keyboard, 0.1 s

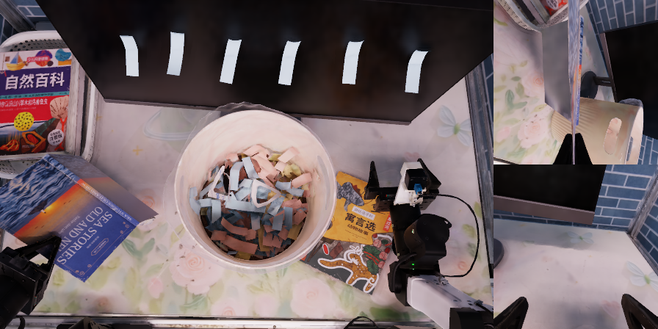R 311 826 207, 0 21 98, 100 -10 2, 89. L -306 647 36, 27 64 72, 42 -75 51, 2. Camera 938, 0 97 25, 100 0 0

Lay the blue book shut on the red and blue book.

L> a5 r13 w8 i1 q2 l1 x2
